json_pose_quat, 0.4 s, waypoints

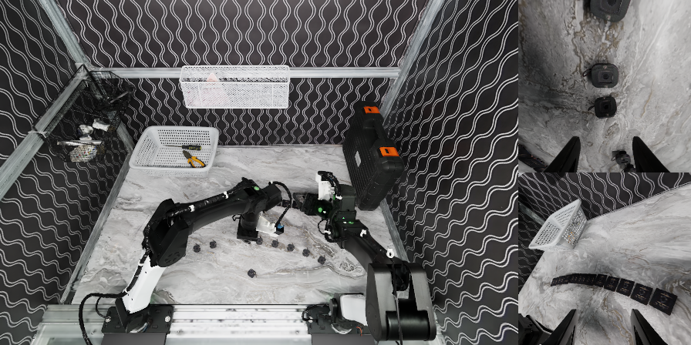R 354 -204 155, 71 58 -39, 30 -76 -57, 50. L 254 -17 65, -1 11 -99, -99 10 2, 48. Camera -125 -62 879, 63 0 -78, 0 -100 0
{"right": {"position": [0.354, -0.204, 0.155], "rotation": [0.344, -0.835, -0.003, -0.429], "gripper": 0.050}, "left": {"position": [0.254, -0.017, 0.065], "rotation": [0.034, -0.669, 0.741, 0.043], "gripper": 0.048}}

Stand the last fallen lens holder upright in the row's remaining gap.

{"right": {"position": [0.361, -0.227, 0.143], "rotation": [0.287, -0.848, 0.012, -0.446]}, "left": {"position": [0.256, -0.026, 0.063], "rotation": [0.060, -0.726, 0.681, 0.071], "gripper": 0.050}}
